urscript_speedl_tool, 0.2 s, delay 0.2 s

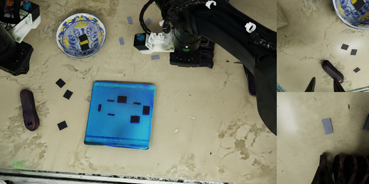R 75 836 355, 0 100 0, 12 0 99, 7. L -296 753 308, 0 100 0, 90 0 -44, 29. Camera 860, -4 95 31, 100 4 0

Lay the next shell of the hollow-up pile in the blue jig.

speedl(in_tool([0.000, 0.000, 0.010, 0.00, 0.00, 0.00]), a=5) # right
rq_move(194) # right
speedl(in_tool([0.000, 0.000, 0.000, 0.00, 0.00, 0.00]), a=5) # left
rq_move(178) # left
